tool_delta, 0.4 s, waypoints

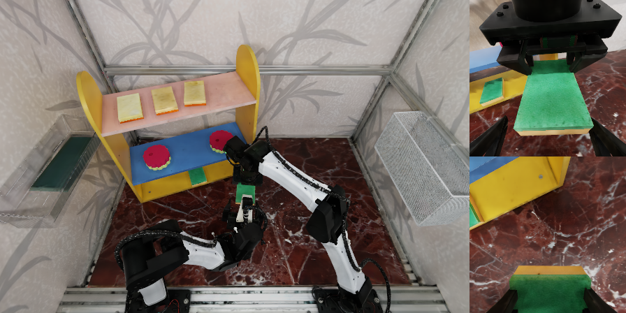R 43 728 489, -3 95 31, 100 5 -7, 56. L 30 745 400, 5 18 98, 99 11 -7, 93. Camera 879, 0 77 64, 100 0 0

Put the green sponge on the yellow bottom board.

R500500500500500500489 L513505502499503494497
